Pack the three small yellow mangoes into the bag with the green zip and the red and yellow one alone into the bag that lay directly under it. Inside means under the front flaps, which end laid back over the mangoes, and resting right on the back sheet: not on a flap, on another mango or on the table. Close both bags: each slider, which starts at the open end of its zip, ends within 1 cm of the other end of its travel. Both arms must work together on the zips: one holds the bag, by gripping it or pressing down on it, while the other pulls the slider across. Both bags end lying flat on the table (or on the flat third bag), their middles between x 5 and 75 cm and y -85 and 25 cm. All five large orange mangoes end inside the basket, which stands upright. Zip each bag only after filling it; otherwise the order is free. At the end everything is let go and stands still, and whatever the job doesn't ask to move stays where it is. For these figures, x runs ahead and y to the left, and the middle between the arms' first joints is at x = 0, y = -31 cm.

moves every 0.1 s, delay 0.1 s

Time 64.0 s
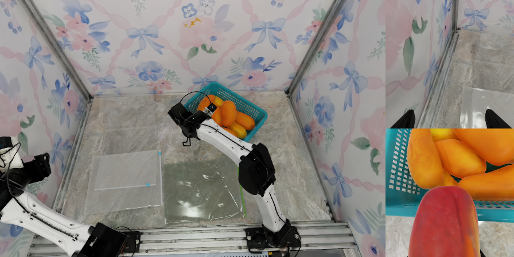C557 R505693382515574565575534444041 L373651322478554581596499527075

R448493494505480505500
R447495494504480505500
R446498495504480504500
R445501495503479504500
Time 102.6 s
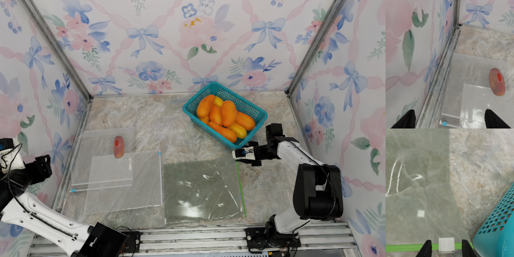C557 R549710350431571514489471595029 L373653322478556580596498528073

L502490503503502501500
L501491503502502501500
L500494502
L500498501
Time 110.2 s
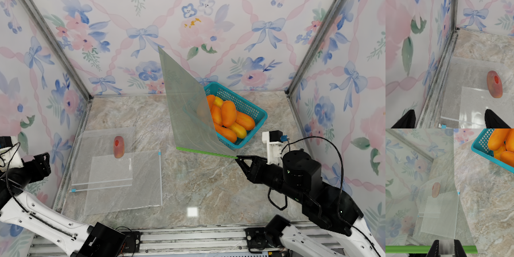C557 R535643316433540562564573523014 L373651322479554581596498526073

R495471507501507530490
R496471507501507530490
R497470506501507530490
R498469507501508531490
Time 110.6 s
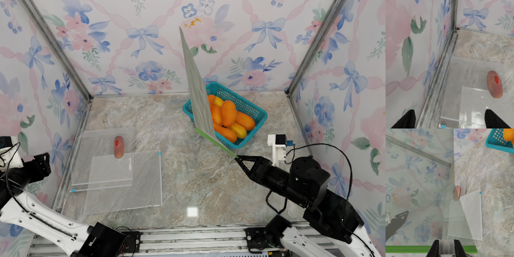C557 R535639314427525563544589515014 L373651322479554581596498526073

R499469507501508531490
R500468506501509531490
R501467506501509531490
R503466506501510532490
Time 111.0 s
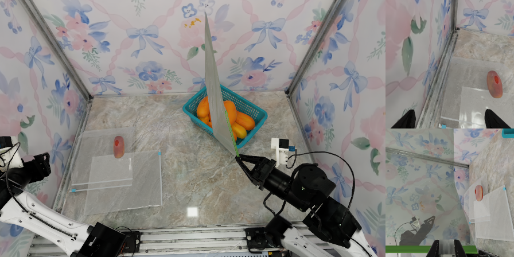C557 R533635313423508564516598508014 L373651322479554581596498526073

R506467508500512532490
R507467508500513532490
R508466508500513533490
R511467509499514533490
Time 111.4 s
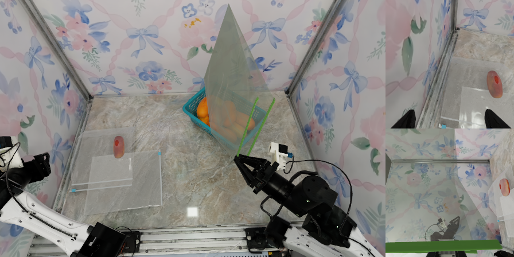C557 R531632311425494565494600502014 L373651322479554581596498526073

R513467509498515534490
R515467509498515534490
R515473509499514526490
R517479511500514519490
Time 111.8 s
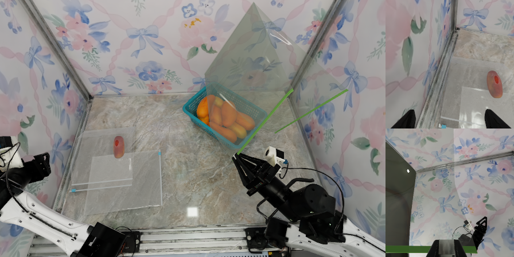C557 R530627310431479569469595498014 L373651322479554581596498526073

R516484511501512512490
R512489509501509508490
R508493507501507505490
R507495506501506504490
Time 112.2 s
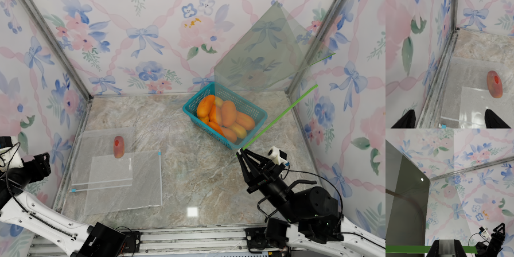C557 R533623311438472573459591500014 L373651322479554581596498526073

R505497505501505503490
R503498504501504501490
R501499502
hold
